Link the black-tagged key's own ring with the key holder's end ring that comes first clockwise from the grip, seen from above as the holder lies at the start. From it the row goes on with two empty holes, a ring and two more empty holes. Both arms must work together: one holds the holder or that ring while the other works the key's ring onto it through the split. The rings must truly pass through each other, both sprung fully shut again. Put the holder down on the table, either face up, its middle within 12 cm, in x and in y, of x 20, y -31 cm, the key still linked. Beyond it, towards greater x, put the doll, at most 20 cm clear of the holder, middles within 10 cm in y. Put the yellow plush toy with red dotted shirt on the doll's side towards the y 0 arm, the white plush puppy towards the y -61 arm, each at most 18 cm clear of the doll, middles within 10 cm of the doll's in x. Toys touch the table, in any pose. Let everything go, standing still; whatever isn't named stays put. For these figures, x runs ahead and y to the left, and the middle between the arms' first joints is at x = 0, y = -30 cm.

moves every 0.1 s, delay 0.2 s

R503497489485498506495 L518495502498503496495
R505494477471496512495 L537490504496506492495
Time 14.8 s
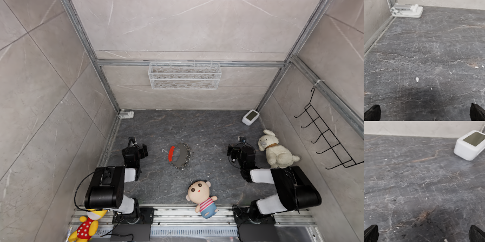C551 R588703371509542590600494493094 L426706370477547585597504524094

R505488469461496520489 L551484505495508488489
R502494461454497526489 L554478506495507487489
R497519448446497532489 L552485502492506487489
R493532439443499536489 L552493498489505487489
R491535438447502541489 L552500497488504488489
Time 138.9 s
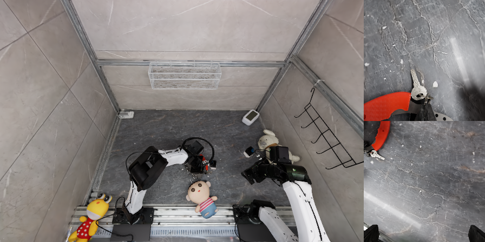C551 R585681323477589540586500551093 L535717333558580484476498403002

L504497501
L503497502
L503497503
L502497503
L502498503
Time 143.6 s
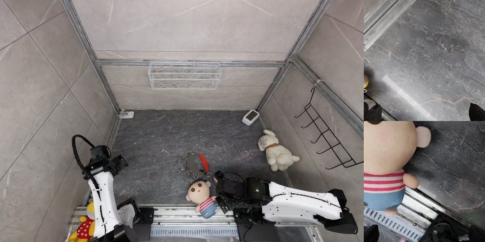C551 R551691291488598516584502554093 L410686320480594528561489578092

R485497496509505502500 L478497452501458492500
R484497497509505503500 L482498453501458492500
R484496496509504504500 L485500453502458492500
R484496496508504504500 L486501453502457492500
R484496495508504504500 L487503454503457492500
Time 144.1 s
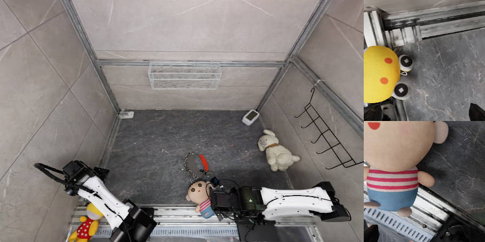C551 R546693286489597520584499554093 L397685300475596514506487599092

R484496494508504504500 L487503455504458493500
R484495493509503505500 L487504454504458493500
R484495493509503505500 L487505454505457494500
R485495493509503505500 L487505451505457495500
R485495493508504506500 L487506450505457496500
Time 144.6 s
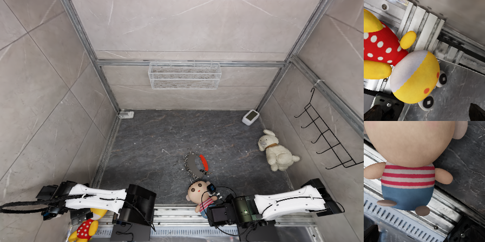C551 R541695280487596523584498554093 L390688280480598503448487585092

R485494492508503506500 L490505447505457497500
R486494491508503507500 L493505445504457498500
R488493496507503506500 L497502463503470500500
R492492502507503505500 L498499483502484501500
R494491507506503504500 L500497497501494501500
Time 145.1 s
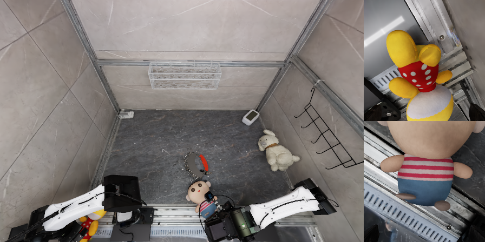C551 R537697274484595527584498555093 L386691258486599499410488542092

R495491507506502503500 L501497501501497501500
R495491506506502503500 L501497501
R495491506506502503500 L501498502
R497493506505501502500 L502498502
R500496505504500501500 L502498501
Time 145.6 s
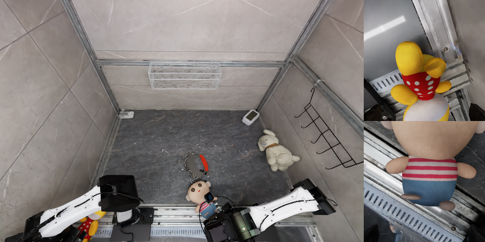C551 R536695274482594529585500552093 L386691257485599498409487539092

R501499504 L502498501
R501499502 L502498501
L501499501
hold
hold
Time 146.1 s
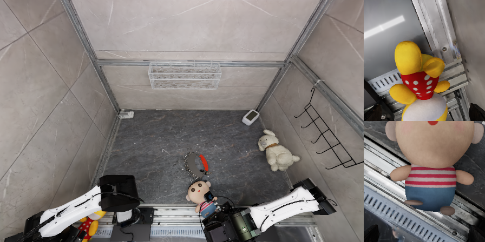C551 R535694276481593533585500552093 L385691257485599499409486538092

hold
hold
R507509498 L501514502500504500500
R514518498499499499500 L501527503500507500500
R511525501 L502540504500509499500
R504528505 L499544504500510499500
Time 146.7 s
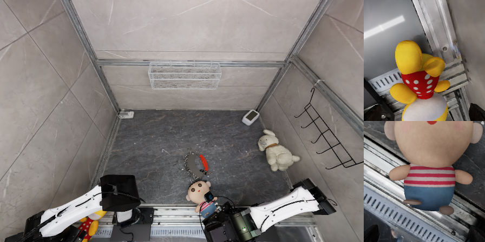C551 R538697276482593533585497553093 L387694258486599499409487539092

R495527506 L494539501499509501500
R491529507498500503500 L491535500499508502500
R491528507 L491531499499506502500
R491526505 L491527499499504502500
R492522503 L493524500499503501500
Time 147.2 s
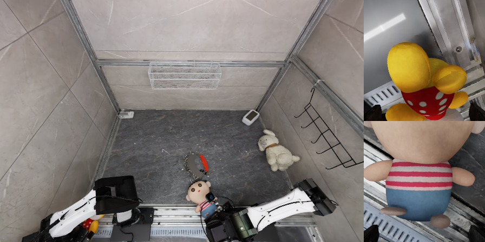C551 R539706278483593534585497552093 L387706259486599500411488545092

R494516501 L495518500499503501500
R496515501 L497517500
R497514502 L499516500
R498516503 L500518501
R499516503 L501519502501502498500
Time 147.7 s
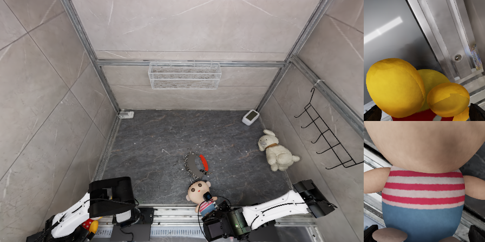C551 R536710280480592533585499553093 L384710258484599499412486546092

R499516502 L501519502
R499515501 L501518502
R500513501 L502514502
R501510500 L502511502
R502508499498499499494 L503510502500502498494
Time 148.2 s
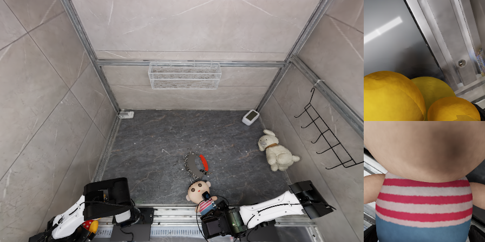C551 R535713281481592534585499553093 L384714258484599499412486546092

R503508499498499498494 L504510503500502498494
R503508499498499498487 L504510503500502498487
R503508499498500498487 L505510503501502498487
R503507499498500498487 L504508502501502498487
R503505499498500498487 L503505501500501498487
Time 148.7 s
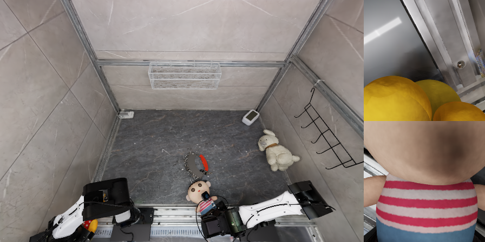C551 R535714281480592533585499553078 L384715259484599499413486546077

R503504499498500499487 L503504501500501498487
R503504499499500499494 L504503501500501498487
R503504499499500499494 L504503502501501498487
R503503499499500499494 L504502502501501498487
R503503499499500499504 L503502501501500499494
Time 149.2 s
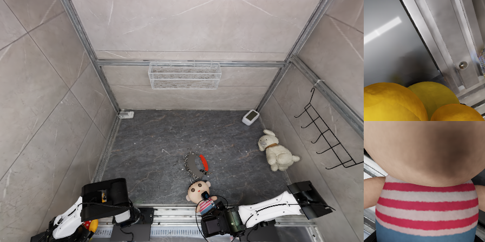C551 R535714281480592533585499553075 L383716259484599500413486547069

R503503499 L503502501500500499494
R503503499 L502502501500500499494
R503503499 L502502501500500499504
R503503499 L502501501
R503503499 L503502501
R503502499 L502501501
R503502499 L502501501
R503502499 L502501501
R503502499 L502501501
R502493500 L505491506
R501483502 L507480512
R499474504 L509471517
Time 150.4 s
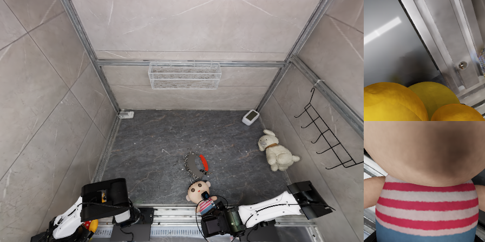C551 R535715281480592533585499553075 L383716259484599500413486548069

R496466505 L509464518
R490461508500501501500 L503458528499500502500
R486460512501502502500 L501456540499502503500
R475468525501507501500 L504460556499506502500
R466477537502510500500 L509465564499507502500
